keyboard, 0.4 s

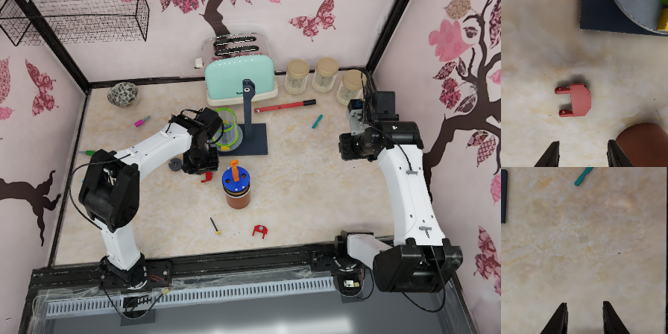R 266 699 412, -3 91 42, 100 -1 10, 32. L -151 843 417, 4 100 3, 99 -5 11, 39. Camera 915, -1 89 45, 100 1 0

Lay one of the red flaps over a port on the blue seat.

L> d3 f7 w6 k1 q1 j1
